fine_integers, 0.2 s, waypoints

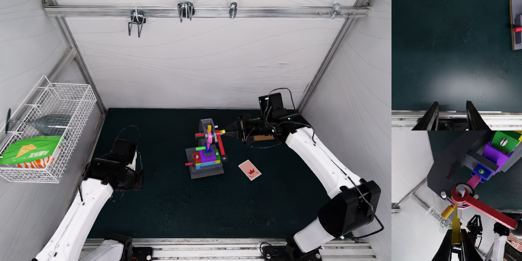R 361 -68 293, 30 79 -54, -75 -15 -64, 10. L 214 272 180, 34 0 -94, 1 -100 0, 40. Camera -121 56 877, 64 -1 -77, -1 -100 1
36074,-6780,29302,-18445,10936,2048,1025,21444,27215,18014,30953,170,5341,3965

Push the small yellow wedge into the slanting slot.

36033,-7002,28459,-18486,11142,2136,0,21441,27216,18014,30965,173,5323,4002
